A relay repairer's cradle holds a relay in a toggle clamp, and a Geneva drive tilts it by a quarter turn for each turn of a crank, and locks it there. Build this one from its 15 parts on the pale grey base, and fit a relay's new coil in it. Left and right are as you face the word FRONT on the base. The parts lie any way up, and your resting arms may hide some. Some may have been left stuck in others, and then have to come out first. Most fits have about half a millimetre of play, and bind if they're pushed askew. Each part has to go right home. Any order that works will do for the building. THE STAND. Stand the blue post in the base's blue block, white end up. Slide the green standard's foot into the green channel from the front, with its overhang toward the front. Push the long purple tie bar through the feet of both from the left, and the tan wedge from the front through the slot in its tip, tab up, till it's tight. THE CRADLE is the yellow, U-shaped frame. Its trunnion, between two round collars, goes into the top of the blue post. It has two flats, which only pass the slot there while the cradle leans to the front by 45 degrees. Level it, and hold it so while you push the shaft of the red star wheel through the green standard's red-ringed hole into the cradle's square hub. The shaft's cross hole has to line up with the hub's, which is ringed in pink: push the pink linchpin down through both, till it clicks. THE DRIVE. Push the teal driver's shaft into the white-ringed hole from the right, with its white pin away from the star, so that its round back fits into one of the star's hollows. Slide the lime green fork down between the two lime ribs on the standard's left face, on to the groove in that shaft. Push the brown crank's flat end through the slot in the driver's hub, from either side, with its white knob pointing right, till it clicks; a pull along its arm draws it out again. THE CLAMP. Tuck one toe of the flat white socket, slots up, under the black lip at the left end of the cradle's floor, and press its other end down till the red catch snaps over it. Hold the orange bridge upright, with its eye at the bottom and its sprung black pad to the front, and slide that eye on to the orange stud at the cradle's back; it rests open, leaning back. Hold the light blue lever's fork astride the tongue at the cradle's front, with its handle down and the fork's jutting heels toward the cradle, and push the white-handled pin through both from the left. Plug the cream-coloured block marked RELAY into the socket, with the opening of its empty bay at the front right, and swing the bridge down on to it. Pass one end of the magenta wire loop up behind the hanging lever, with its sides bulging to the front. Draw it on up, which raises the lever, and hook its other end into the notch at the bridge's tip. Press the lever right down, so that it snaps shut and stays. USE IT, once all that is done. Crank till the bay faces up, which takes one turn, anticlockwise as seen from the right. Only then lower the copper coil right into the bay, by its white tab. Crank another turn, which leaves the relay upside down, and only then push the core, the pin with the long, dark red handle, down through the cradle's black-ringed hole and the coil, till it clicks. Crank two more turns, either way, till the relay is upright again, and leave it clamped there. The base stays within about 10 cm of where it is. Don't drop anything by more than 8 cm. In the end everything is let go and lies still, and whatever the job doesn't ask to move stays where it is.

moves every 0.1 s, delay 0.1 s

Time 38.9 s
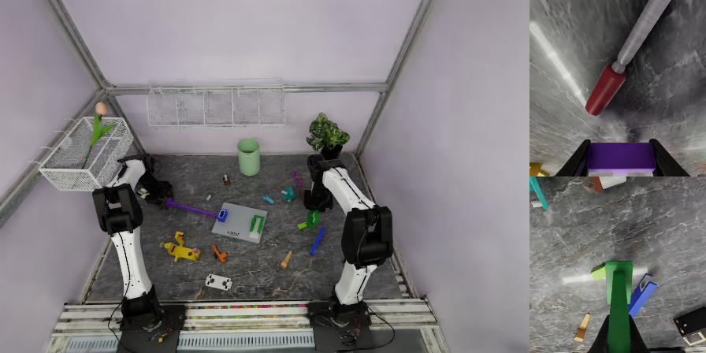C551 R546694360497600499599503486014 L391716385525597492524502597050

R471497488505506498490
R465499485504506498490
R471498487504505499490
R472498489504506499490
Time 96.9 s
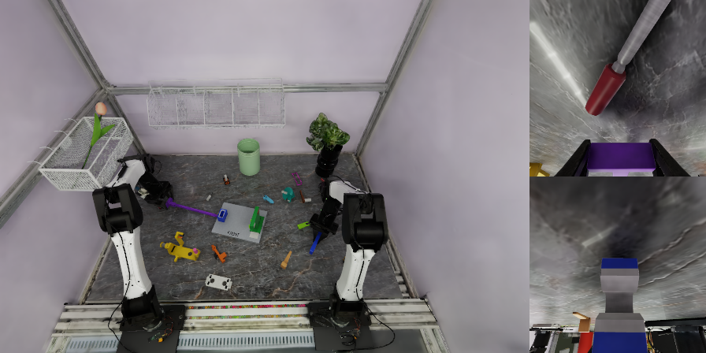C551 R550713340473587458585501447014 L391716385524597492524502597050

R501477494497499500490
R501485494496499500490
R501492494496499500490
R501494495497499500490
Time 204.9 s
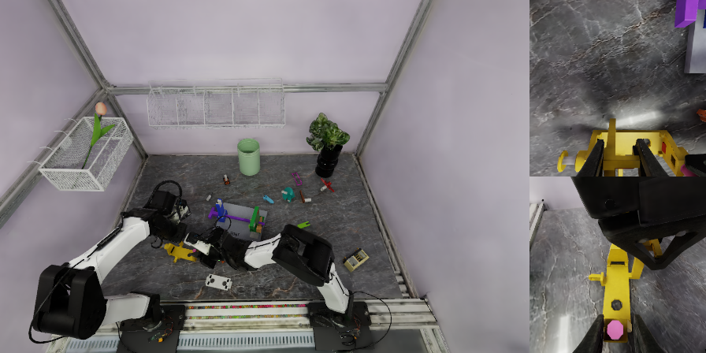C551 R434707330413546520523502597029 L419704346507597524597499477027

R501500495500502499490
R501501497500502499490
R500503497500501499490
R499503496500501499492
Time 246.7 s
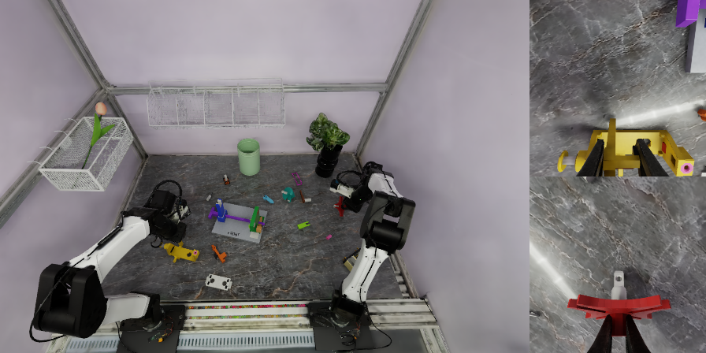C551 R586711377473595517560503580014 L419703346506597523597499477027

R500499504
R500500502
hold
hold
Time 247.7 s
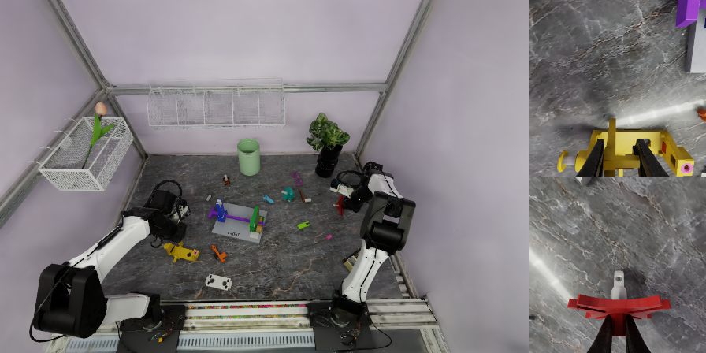C551 R586711378474595519561500579014 L419703346506597523597499477027

R499506500
R498508500
R498508499
R499507499
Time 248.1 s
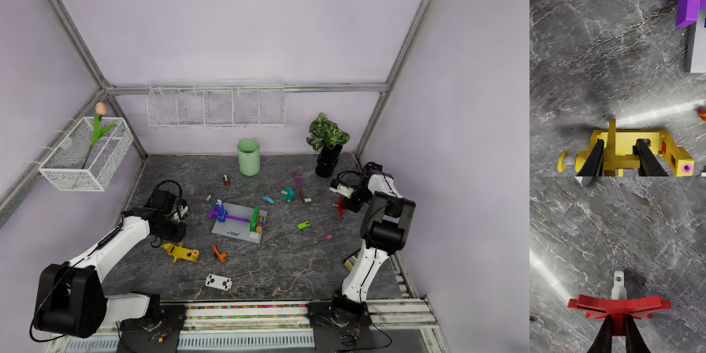C551 R586712378473594520561500579014 L419703346506597523597499477027

R500506500
R500505500
R500505500
R500505500
R500505500
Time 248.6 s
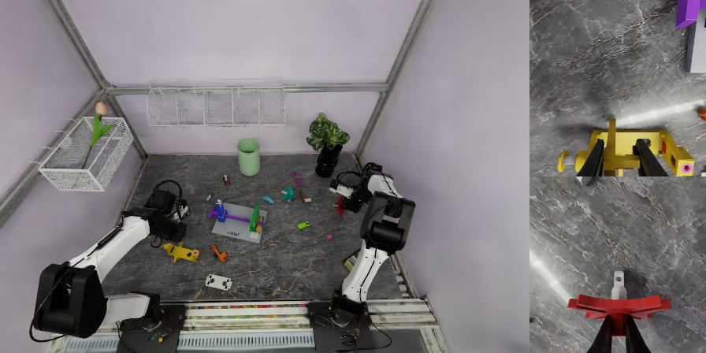C551 R586712378473594520560500580015 L419703346506597523597499477027

R500505499
R500505499
R499505499
R499504499
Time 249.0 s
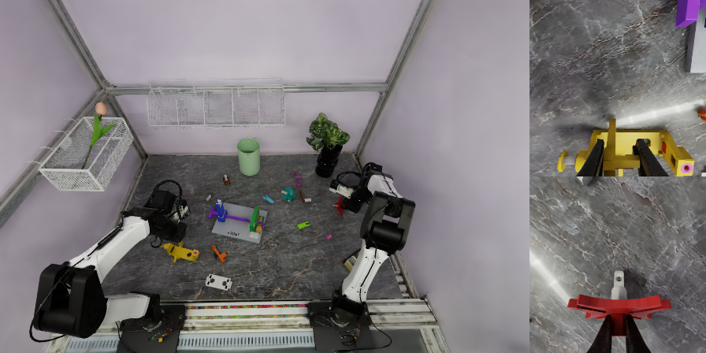C551 R586712379473594520560500580015 L419703346506597523597499477027

R500503499
hold
hold
hold
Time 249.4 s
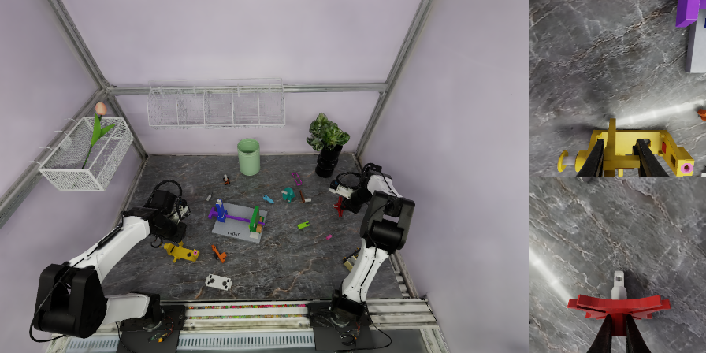C551 R586713378473594519560501580015 L419703346506597523597499477027

hold
R500500500499500500514
R500500500500500500509
R500500500500500500507
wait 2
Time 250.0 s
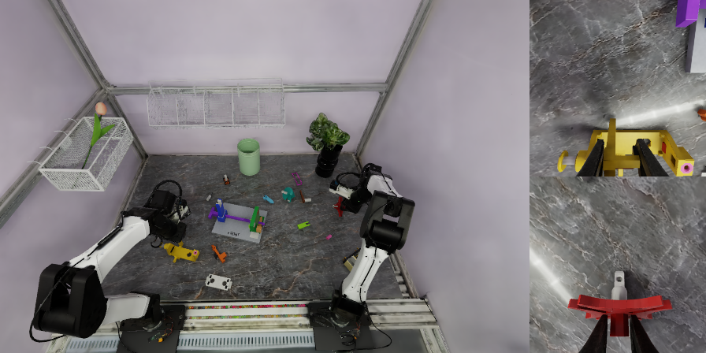C551 R586713378473594519560501580023 L419703346506597523597499477027

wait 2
R503492498
R505485495
R506479495
R507474495
R507472496
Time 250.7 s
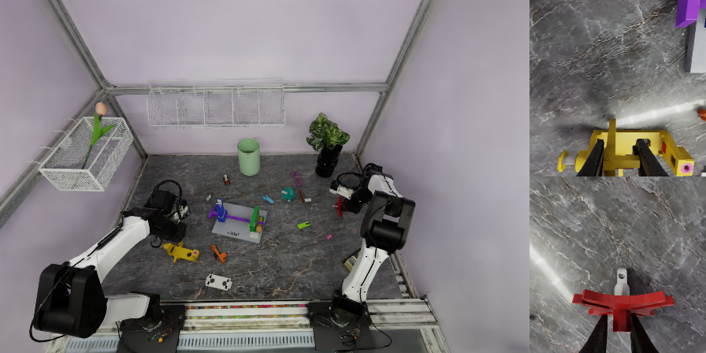C551 R586712377472594518559502581023 L419703346506597523597499477027

R506471496
R504475497
R502479498
R501482498
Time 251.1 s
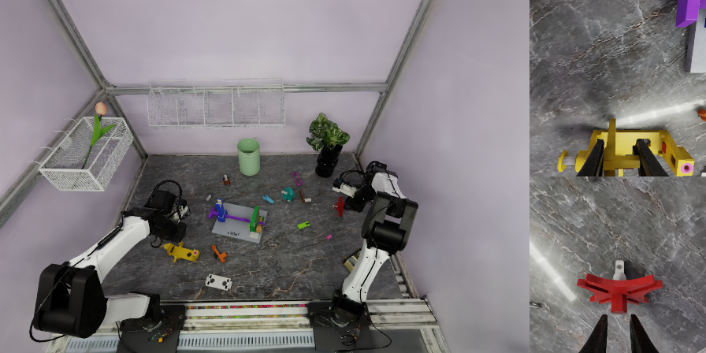C551 R588709377472594517559503581023 L419703346506597523597499477027

R501484498
R502484499
R502484500
R502486501
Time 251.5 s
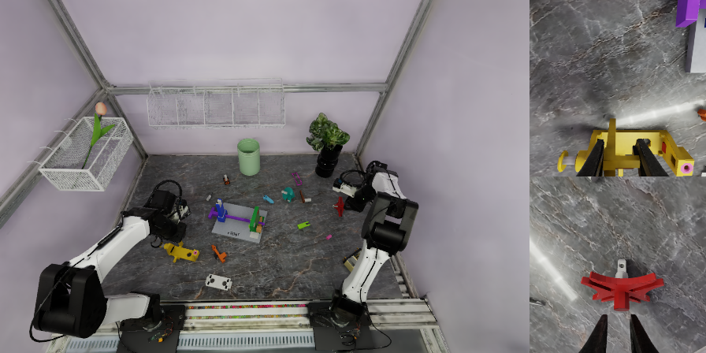C551 R588708376472594517559503581023 L419703346506597523597499477027

R501491501
R501497500
hold
hold
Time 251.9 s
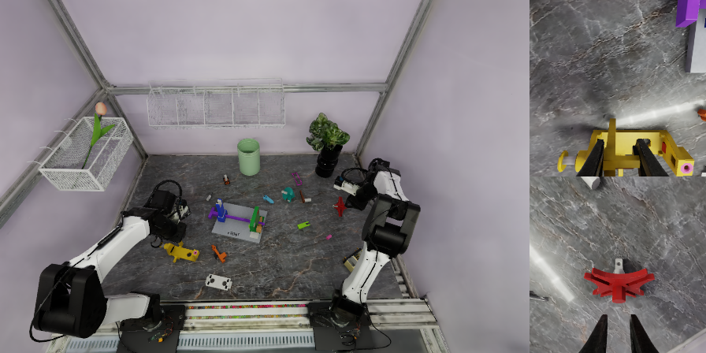C551 R588704377473594520559500581023 L419703346506597523597499477027

hold
hold
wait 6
R500501502503496497510
R499500504507492494510
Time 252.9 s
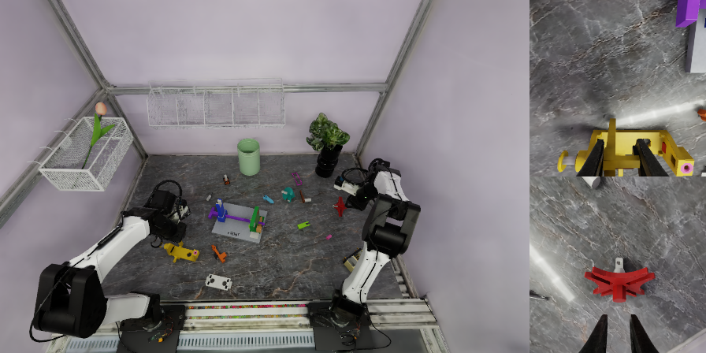C551 R588704376473594519559500581025 L419703346506597523597499477027

R499500503511488491506
R500499501514486489500
R501497501516484487500
R501497503517483486500
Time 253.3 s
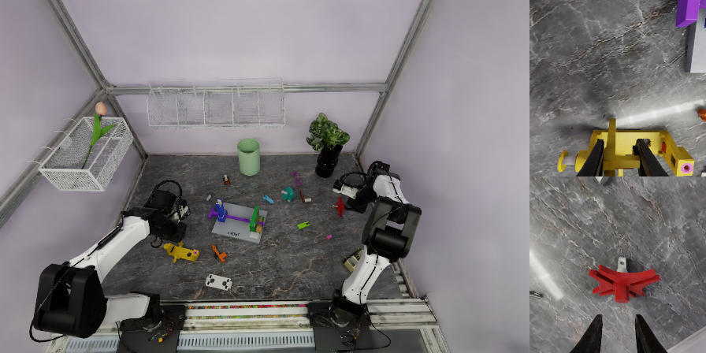C551 R588705375475594524551491586033 L419703346506597523597499477027

R501498503517483485500
R501498503517483485500
R501498504517483485500
R502497505518484486500
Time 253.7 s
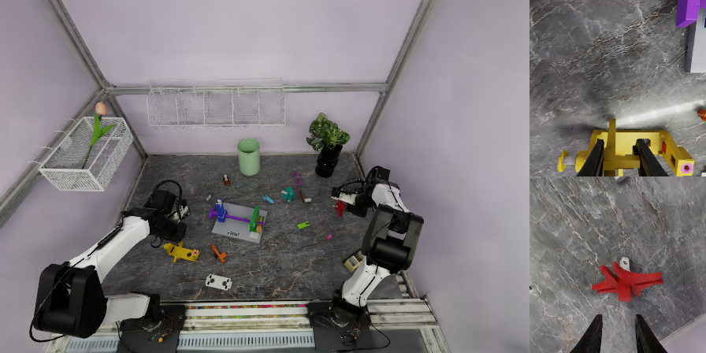C551 R587705374480592535535474590033 L419703346506597523597499477027

R502496505518484486500
R501496505518483486500
R501495506517485488500
R501495506515487489500
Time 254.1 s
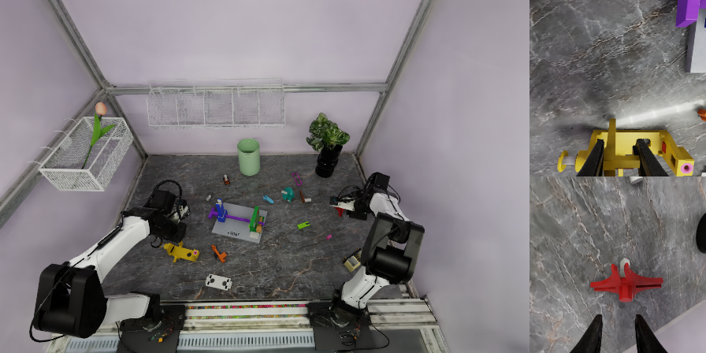C551 R587705373484588545517458589033 L419703346506597523597499477027

R501495506511491492500
R502496506507495495500
R502497505505497497500
R502498503503499498500
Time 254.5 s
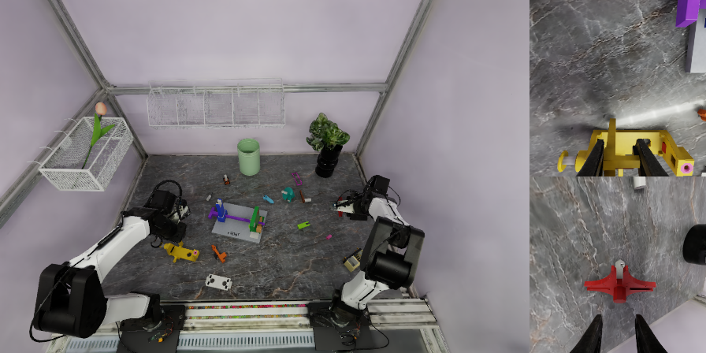C551 R587704374485585550506450586033 L419703346506597523597499477027

R502499502503500498500
R502499502
hold
hold
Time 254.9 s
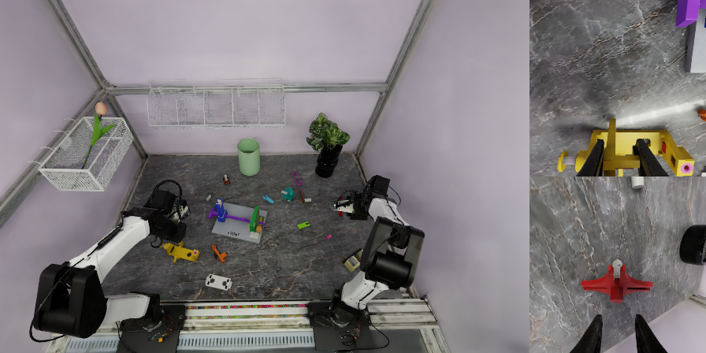C551 R587704375486584552505448585033 L419703346506597523597499477027

hold
hold
hold
hold
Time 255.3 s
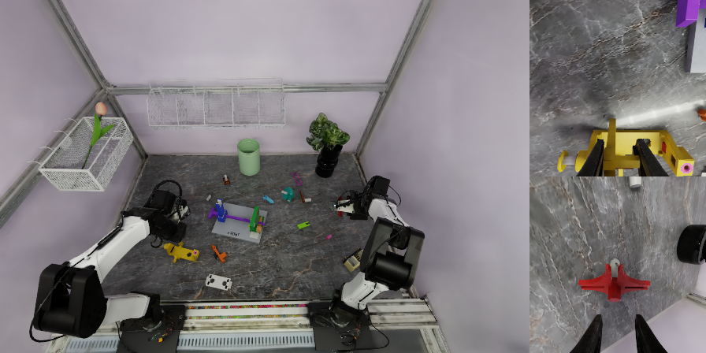C551 R587703375486584553504447585033 L419703346506597523597499477027

hold
R499507503
R498513507
R497517509500501499500
R499517507
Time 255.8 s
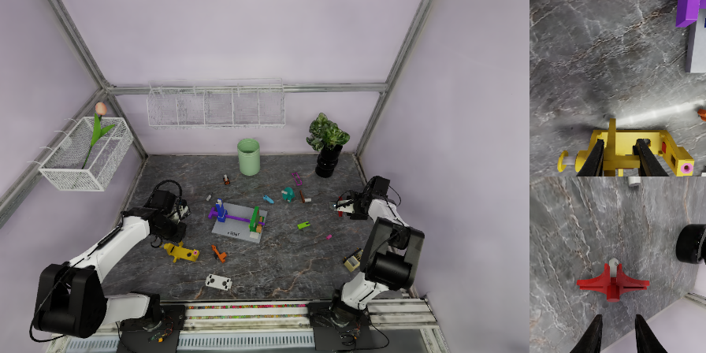C551 R587703376487583554504445584033 L419703346506597523597499477027

R497519507
R497517507
R496517507497501501500
R496518506497501501500
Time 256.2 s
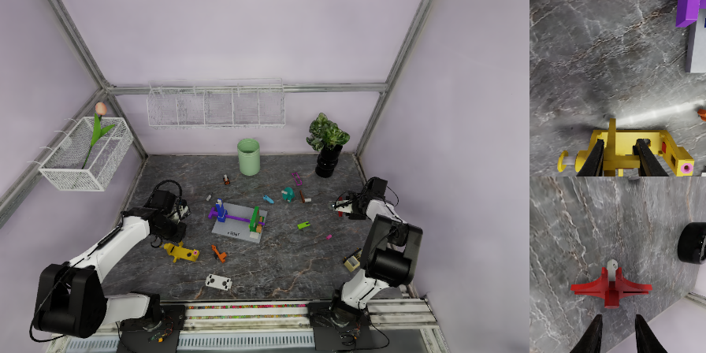C551 R587706378488582555504445583033 L419703346506597523597499477027

R495518506497501501500
R495517506497501501500
R496515505497501501500
R496513503497501501500
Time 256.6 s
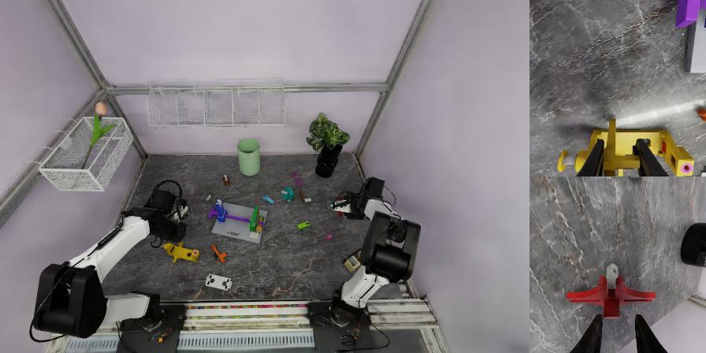C551 R587709379488583555504445583033 L419703346506597523597499477027

R497511502497501501500
R497510502497500501500
R497511501497500501500
R497510501497500501500
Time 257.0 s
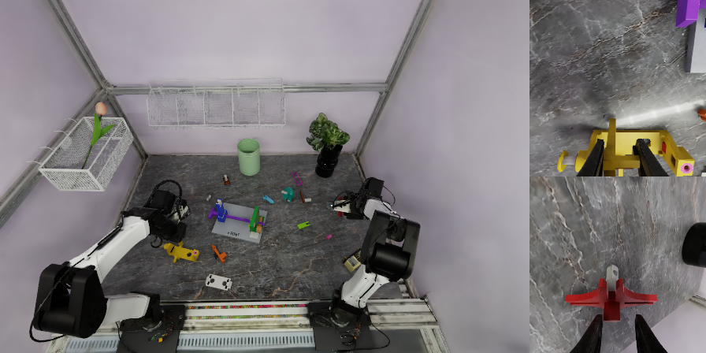C551 R587709380488583555504445584033 L419703346506597523597499477027

R497508502
R499503502
R500499502
R501498502
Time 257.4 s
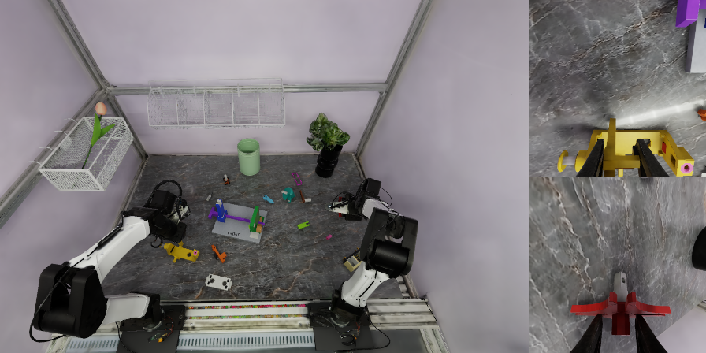C551 R586712379487584552505448585033 L419703346506597523597499477027

R501497502
R501497502
R501498502
hold
hold
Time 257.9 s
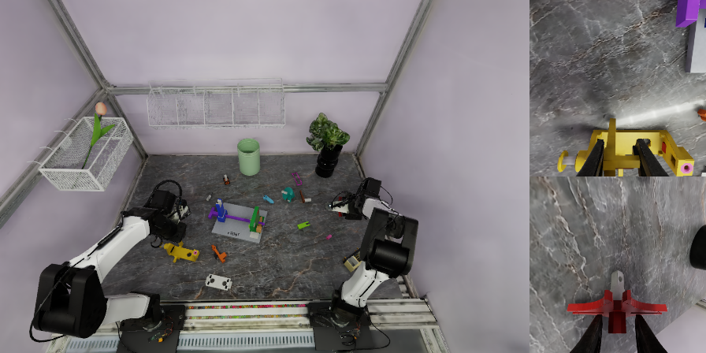C551 R586712380487584553505447585033 L419703346506597523597499477027

hold
R500500500500500500467
R500500500500500500467
R500500500500500500487
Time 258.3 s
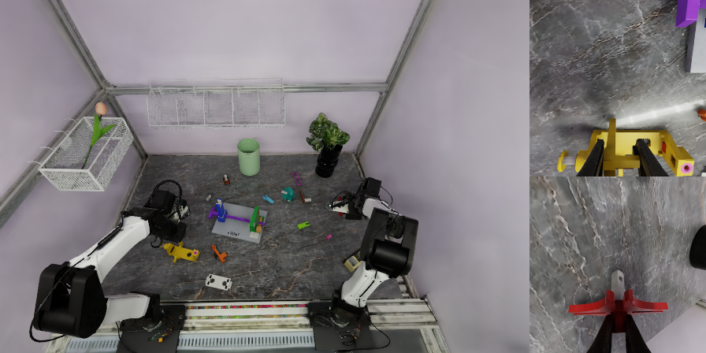C551 R586712380487584553505447585014 L419703346506597523597499477027

R500500500500500500487
R500500500500500500487
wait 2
R500491499
R500482498
R500475498
R499470498
R499475497
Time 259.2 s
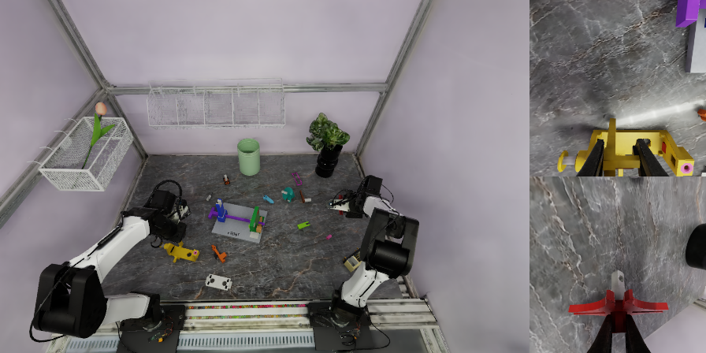C551 R586709381487584552505448585014 L419703346506597523597499477027

R499483496
R498491494
R498494494
R499493497
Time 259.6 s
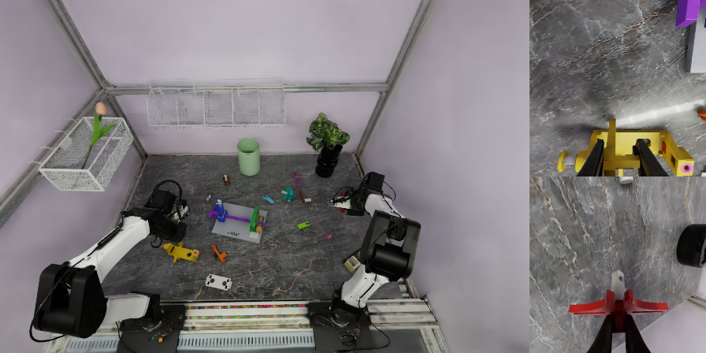C551 R586705380487584552505448585014 L419703346506597523597499477027

R500494499
R500497500
hold
hold
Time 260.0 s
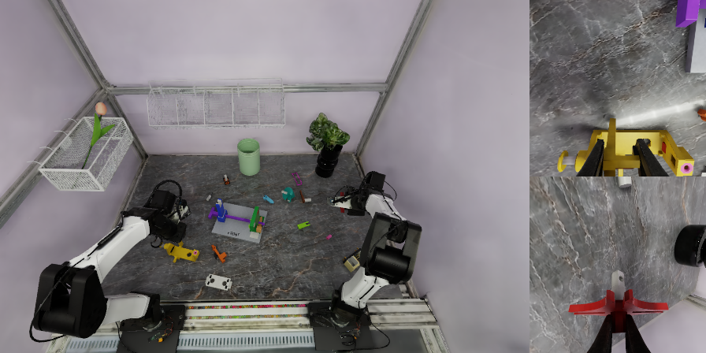C551 R586703380487584552505448585014 L419703346506597523597499477027

hold
R487494496501498504490 L502487499502500499490
R474488491502496508490 L504475499504500498490
R461486489504495511490 L508461503508499498490
R451490487505493514490 L511452508512498497490
R449496487505493516490 L513453509513498498490
R450498488505493516490 L517459510512497498490
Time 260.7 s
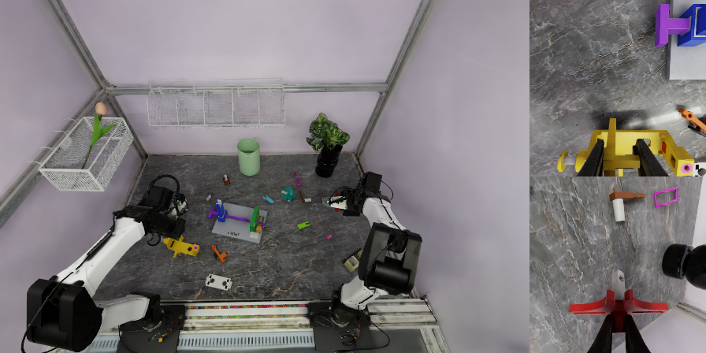C551 R576698377479581555504444583014 L421692348509594532597499476027

R451496490507494516490 L521463512512497498490
R451494491508494516490 L525463515512497497490
R452493492508494516490 L526464518513496496490
R454493493508494515490 L527463521514496496490
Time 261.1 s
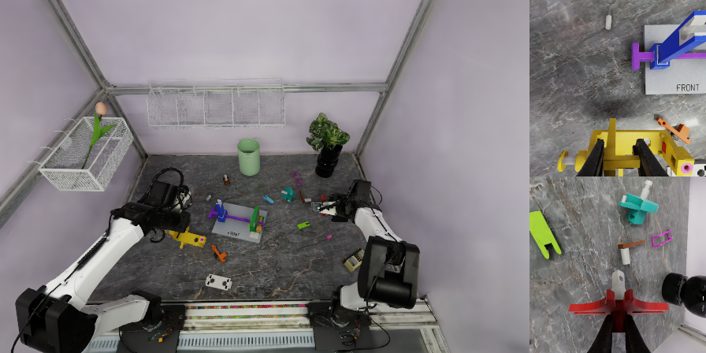C551 R562698372466575557506441580014 L429681351511590542597500475027

R455493494507494515490 L528464523515495496490
R466494496506495512490 L521473521513495497490
R465493496506495513490 L523474523512495496490
R462493494507495514490 L526473525512495496490
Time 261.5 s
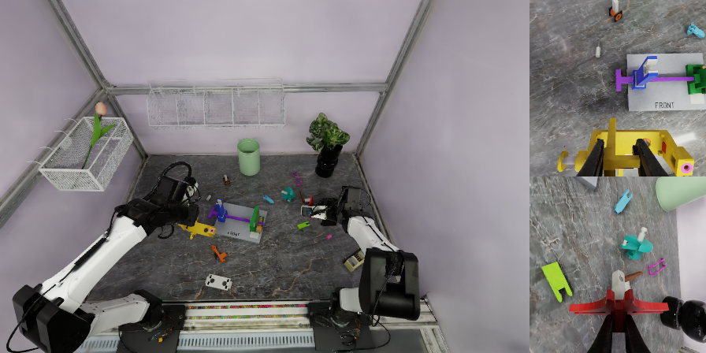C551 R549696369455567559507437578014 L437673354514584552597499475027

R454493491507494515490 L533469527514496496490
R452491490508493516490 L536466529516497495490
R453488493509494516490 L535465528517496494490
R455487493509494516490 L535465529517495494490
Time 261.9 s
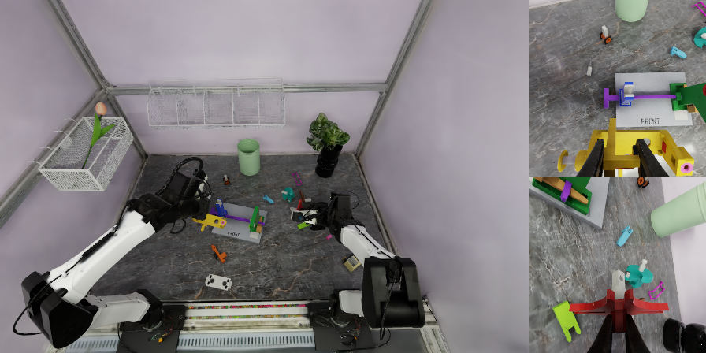C551 R536696365445559559509435575014 L448667359516579559597500475027

R454485493509494516490 L537467530519495493490
R454484493509494516490 L539470531520495493490
R455484492509495516490 L538472530521495492490
R462487494507496514490 L532484527520496492490
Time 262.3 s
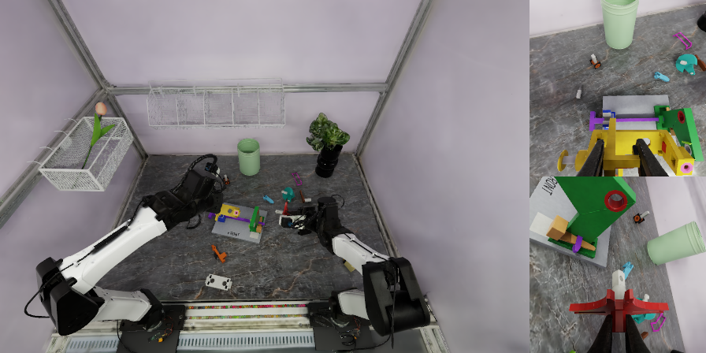C551 R521695361433548557512432572014 L459661364518571569597500475027

R470491496505498512490 L525493524520496492490
R478494499504499509490 L518502519518496493490
R483499499502500507490 L515506516515496495490
R489500500502500505490 L513499514513497495490
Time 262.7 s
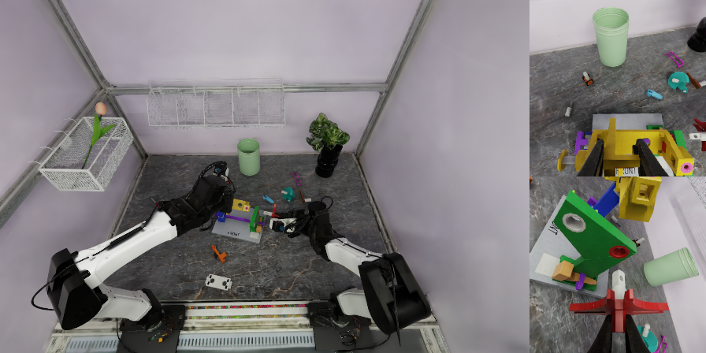C551 R511692359426539555515430570014 L466664368520560577597499476027

R494501501501501504490 L510496513511498495490
R498502502501502503490 L506497510509498496490
R499504501 L504500508508499497490
R499505501 L504502506507499498490
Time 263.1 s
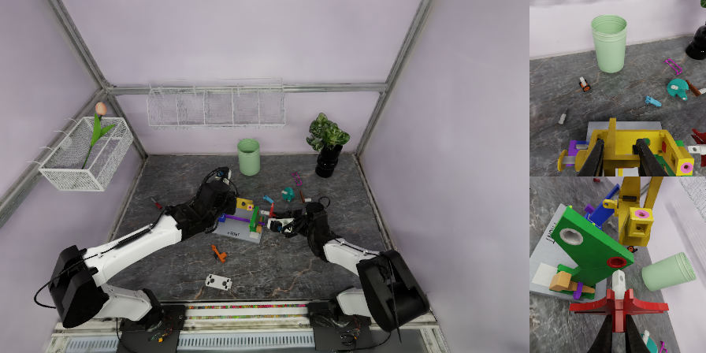C551 R509691359425536555517429569014 L468666370521555581597498476027

R499506500 L504502505506499499490
R499504500 L504500505506499499490
L504499505506499498490
R500498501 L503499505505499499490
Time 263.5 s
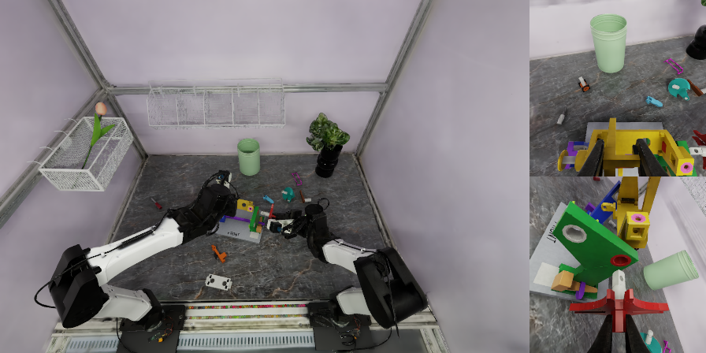C551 R509692359425536556518430569014 L468668370521554582597499476027

L503498505504499499490
L503495505504499499490
R500502500 L503496505504499499490
R500502499 L503496505504499499490
